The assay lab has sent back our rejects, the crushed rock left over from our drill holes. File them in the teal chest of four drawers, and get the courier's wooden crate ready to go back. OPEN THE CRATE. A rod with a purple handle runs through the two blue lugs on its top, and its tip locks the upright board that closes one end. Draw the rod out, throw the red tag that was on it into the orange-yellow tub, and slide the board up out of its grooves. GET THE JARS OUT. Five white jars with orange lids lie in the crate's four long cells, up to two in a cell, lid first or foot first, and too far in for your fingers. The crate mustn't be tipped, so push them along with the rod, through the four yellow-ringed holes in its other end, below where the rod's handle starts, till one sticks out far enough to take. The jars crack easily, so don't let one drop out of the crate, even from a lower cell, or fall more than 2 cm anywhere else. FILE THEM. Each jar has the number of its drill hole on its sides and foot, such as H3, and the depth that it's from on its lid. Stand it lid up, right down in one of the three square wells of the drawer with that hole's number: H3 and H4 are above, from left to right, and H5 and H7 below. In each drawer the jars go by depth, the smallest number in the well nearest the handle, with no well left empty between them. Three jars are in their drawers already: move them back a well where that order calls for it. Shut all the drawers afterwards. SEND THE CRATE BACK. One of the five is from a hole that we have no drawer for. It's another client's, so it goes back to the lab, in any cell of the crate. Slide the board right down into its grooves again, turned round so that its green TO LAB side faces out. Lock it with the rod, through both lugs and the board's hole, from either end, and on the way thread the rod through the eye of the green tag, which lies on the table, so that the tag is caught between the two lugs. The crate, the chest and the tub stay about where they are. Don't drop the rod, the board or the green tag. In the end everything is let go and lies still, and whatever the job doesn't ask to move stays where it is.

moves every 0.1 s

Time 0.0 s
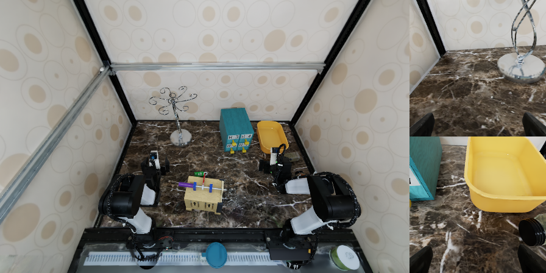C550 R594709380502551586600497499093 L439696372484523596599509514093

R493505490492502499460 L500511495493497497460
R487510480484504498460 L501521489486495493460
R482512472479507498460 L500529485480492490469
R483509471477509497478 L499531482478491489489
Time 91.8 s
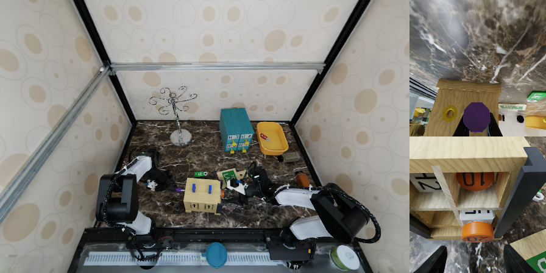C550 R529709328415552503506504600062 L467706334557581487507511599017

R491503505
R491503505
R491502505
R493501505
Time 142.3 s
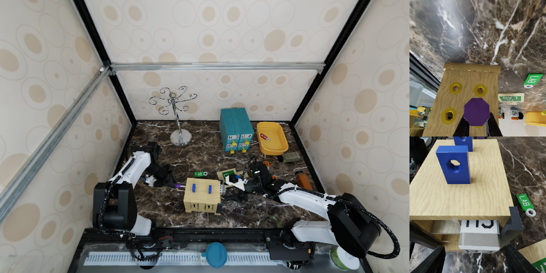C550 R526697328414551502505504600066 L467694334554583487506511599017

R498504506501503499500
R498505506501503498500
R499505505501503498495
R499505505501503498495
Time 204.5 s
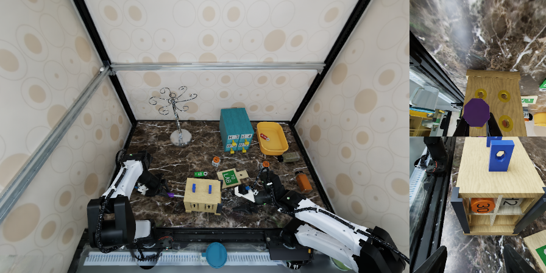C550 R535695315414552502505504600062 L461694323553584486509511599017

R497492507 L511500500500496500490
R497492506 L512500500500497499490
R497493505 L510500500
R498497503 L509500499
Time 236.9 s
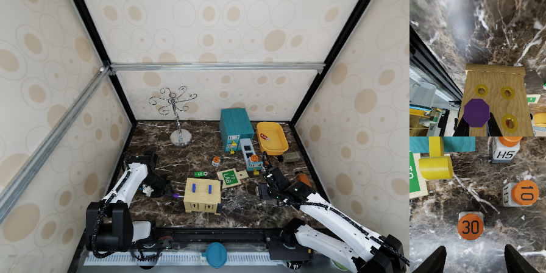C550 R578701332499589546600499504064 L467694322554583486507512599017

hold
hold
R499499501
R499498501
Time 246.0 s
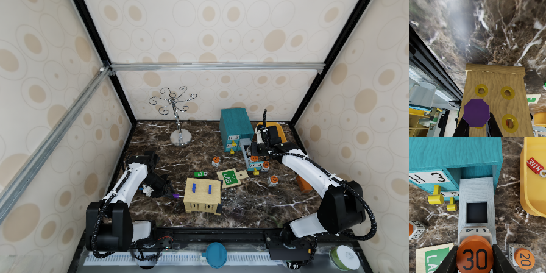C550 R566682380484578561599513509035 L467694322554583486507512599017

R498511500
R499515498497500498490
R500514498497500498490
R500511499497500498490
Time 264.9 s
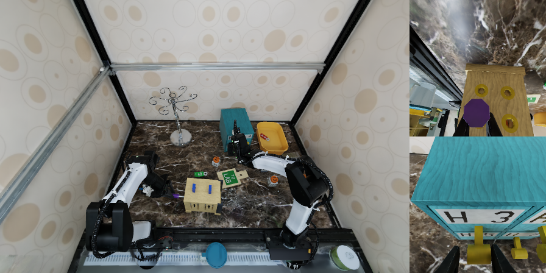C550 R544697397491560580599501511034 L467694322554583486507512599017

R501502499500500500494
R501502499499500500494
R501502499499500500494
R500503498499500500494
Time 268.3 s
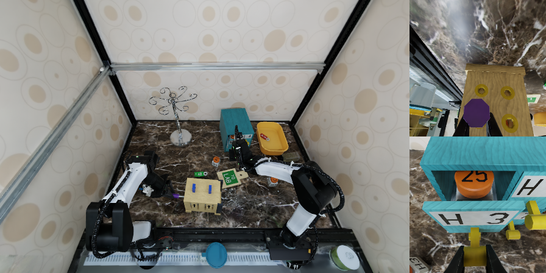C550 R546697388493559580600500509022 L467694322554583486508512599017

R510507451498503497500
R510507458498503497500
R512509457497503496500
R514510455496503495500
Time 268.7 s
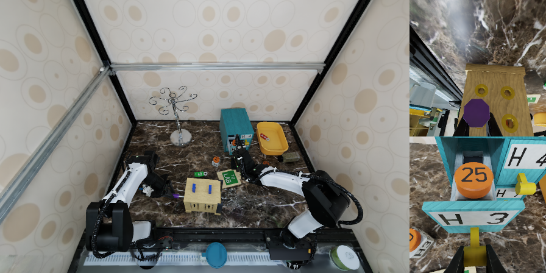C550 R547697376494559581600500508022 L467694322554583486508512599017

R515511456496502495500
R516510454496502494500
R517510453497502494500
R517510459497502494500
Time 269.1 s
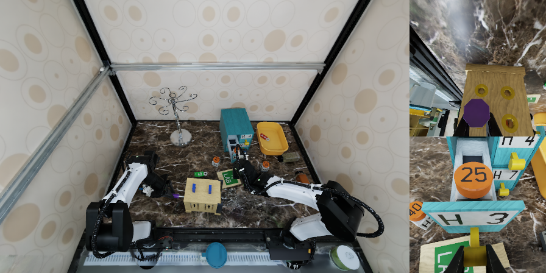C550 R548697363494559580600500507022 L467694322554583486508512599017

R516509461497501494500
R516509463498501494500
R513507464498499495500
R510506468499498497500
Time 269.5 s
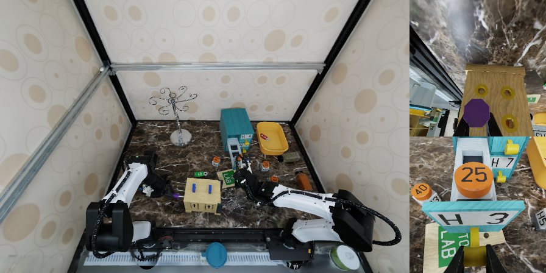C550 R549697353494559580600500508022 L467694322554583486508512599017

R509506479499498497500
R508505488499499497500
R507505492499499496524
R507505492499499496524
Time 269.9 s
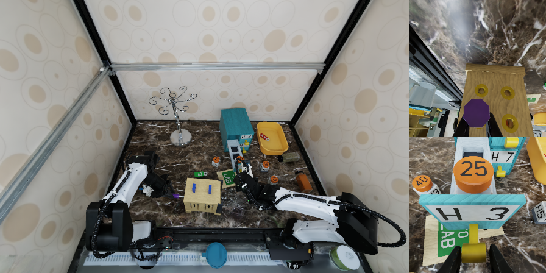C550 R551699349494561579600498509039 L467694322554583486508512599017

R506502495500500497514
R502495500
R500492502503500502500
R500491503503500502500
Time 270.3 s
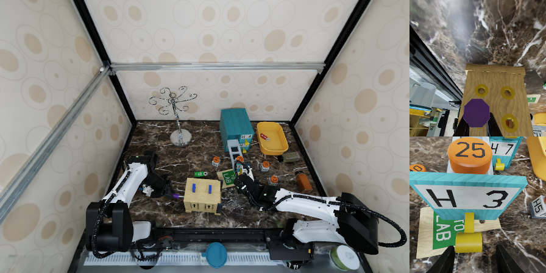C550 R552700348495562578599496509045 L467694322554583486508512599017

R505485494501501498511
R510480486499501494511
R509468486496499494505
R505456493495499496500
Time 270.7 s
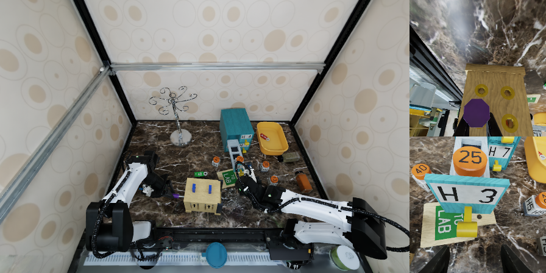C550 R553693344495563577599494511056 L467694322554583486508512599017

R501460501487499498500
R498472503479497498500
R499485505473498497500
R499495504471497496500
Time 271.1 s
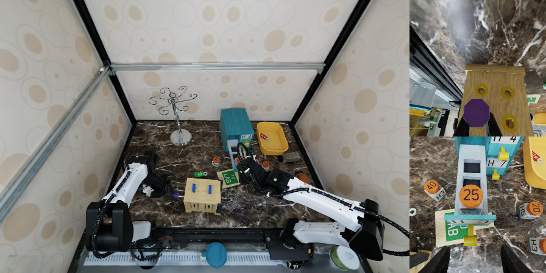C550 R551680348495573568599498510056 L467694322554583486508512599017

R499499501470497495500
R500498500471497496500
R494488515478499499500
R488480529485500502500
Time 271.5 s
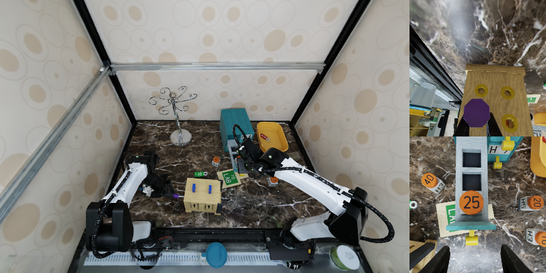C550 R550676353497587550600499509056 L467694322554583486508512599017

R489485523491499502500
R493495510494498500500
R499504497494497499500
R499504497495498499500
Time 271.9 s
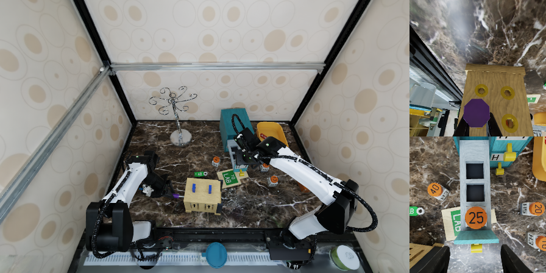C550 R548673357496588546600501508056 L467694322554583486508512599017

R498502500497498499500
R497501501497498499500
R497500502
R498500501
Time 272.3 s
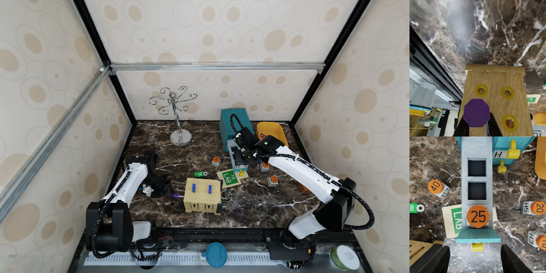C550 R548673357496590544600500510056 L467694322554583486508512599017

hold
hold
hold
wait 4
R501507507493500500500
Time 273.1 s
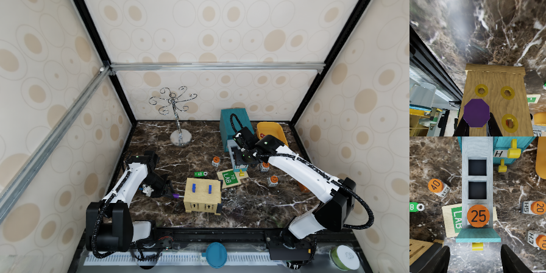C550 R548673357496590543600500510056 L467694322554583486508512599017

R501515514485500499500
R501522518478500498500
R500526512476499498500
R500521501480497498500
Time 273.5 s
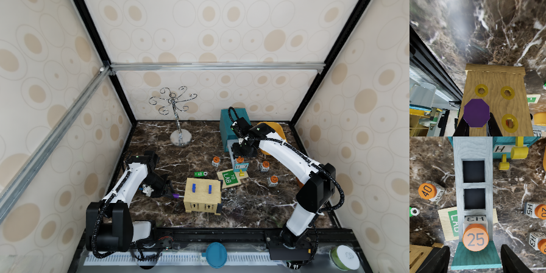C550 R548679366498596527600500507056 L467694322554583486508512599017

R501512492486497499500
R501504489492497500500
R500506491495498500500
R500511495497499500500
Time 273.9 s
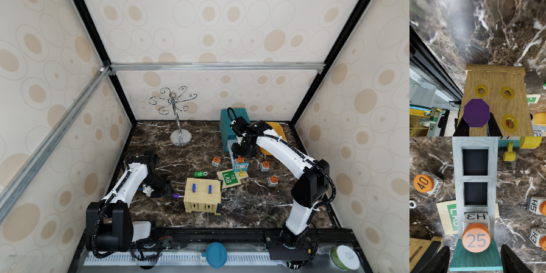C550 R548681364498598519600501509056 L467694322554583486508512599017

R501514497
R501517498
R501515498
R500513499
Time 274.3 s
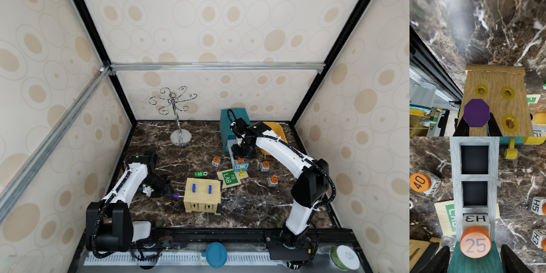C550 R548683364498598519600501509056 L467694322554583486508512599017

R500514500
R500516500
R500515499
R500513498
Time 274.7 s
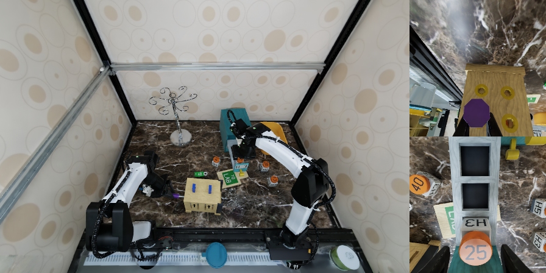C550 R548685365497598519600501509056 L467694322554583486508512599017

R500511498
R500510497
R501510497
R501510496498499499492
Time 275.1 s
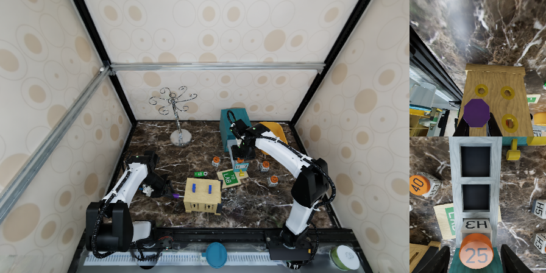C550 R548686365497598519600501509054 L467694322554583486508512599017

R501508497498499499492
R500504498499500499484
R500501500500500500484
R500501500500500500484
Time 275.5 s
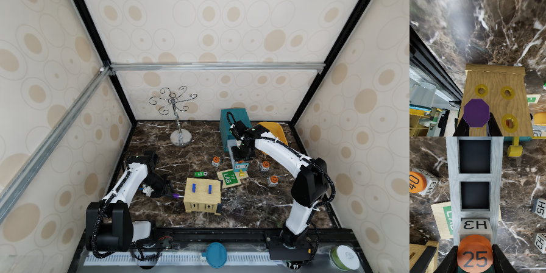C550 R548687364498598518600500509036 L467694322554583486508512599017

R500500500500500500484
R500500500500500500492
R500500500500500500492
R500500500500500500492
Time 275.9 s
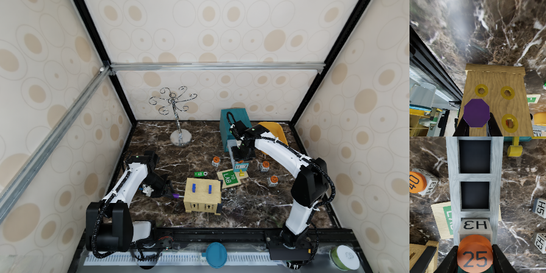C550 R548687364498598518600500509036 L467694322554583486508512599017

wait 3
R502493496499500499490
R503487492498500498490
R504482490497500498490
R504478491498500498490
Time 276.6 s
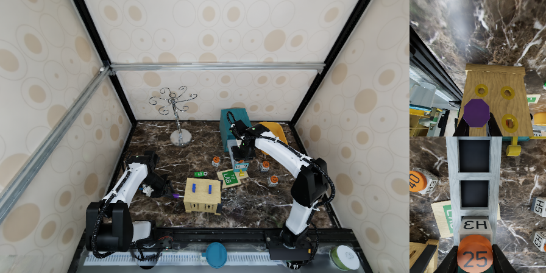C550 R548686364498599517600500509036 L467694322554583486508512599017

R502473496500500499490
R500470500501500501490
R499475503
R499483501
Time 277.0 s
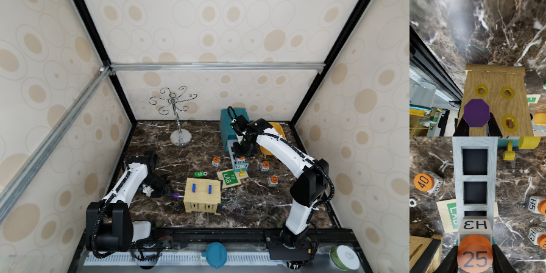C550 R548679365498598518600501509036 L467694322554583486508512599017

R496490508506500505490
R492490517512500509490
R492490518513500510490
R496486520517500513490
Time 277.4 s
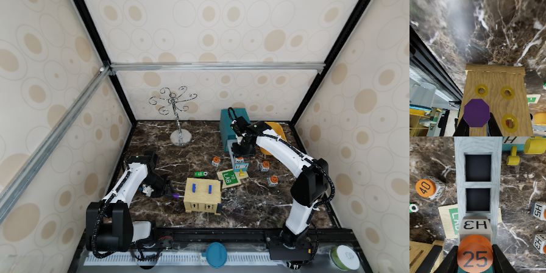C550 R547683367494598521599504509036 L467694322554583486508512599017

R498480522521501516490
R499477519518500514490
R496477521514500510490
R493479522510499506490
